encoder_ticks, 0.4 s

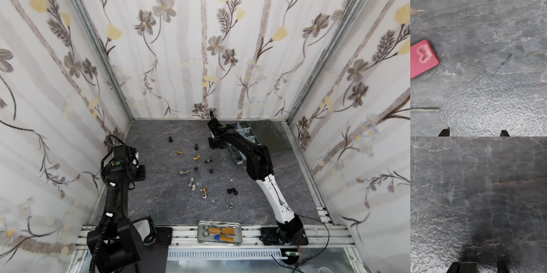R joints 31 150 136 -56 4 19, 501 -10 19, 31 10 -95, 20 -98 -4, 26. L joints 20 64 50 -55 5 8, 237 376 137, 37 5 -93, 17 -98 1, 40. Camera -130 69 884, 63 -1 -77, 0 -100 2
2400,3758,3590,1409,2095,2265,26,2280,2781,2622,1428,2108,2134,40

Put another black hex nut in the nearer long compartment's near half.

2400,3758,3589,1411,2095,2265,0,2280,2781,2622,1428,2108,2134,40
